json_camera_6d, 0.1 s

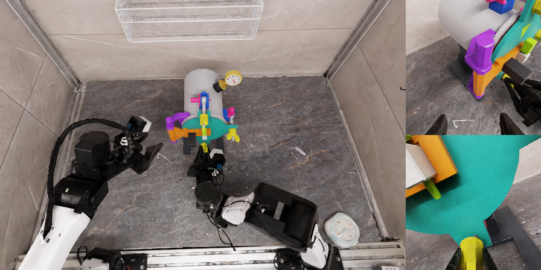R 3 51 784, -3 -88 47, 91 17 38, 21. L -147 19 656, 53 -38 75, 79 55 -28, 50. Camera 838, 0 -45 -89
{"right": {"position": [0.003, 0.051, 0.784], "rotation": [0.414, -0.439, -0.797, 0.910, 0.170, 0.379], "gripper": 0.021}, "left": {"position": [-0.147, 0.019, 0.656], "rotation": [0.306, -0.744, -0.594, 0.788, 0.549, -0.281], "gripper": 0.050}}

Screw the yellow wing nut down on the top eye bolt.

{"right": {"position": [0.004, 0.047, 0.785], "rotation": [0.862, -0.263, -0.434, 0.507, 0.389, 0.770], "gripper": 0.010}, "left": {"position": [-0.147, 0.019, 0.656], "rotation": [0.306, -0.744, -0.594, 0.787, 0.549, -0.281], "gripper": 0.051}}
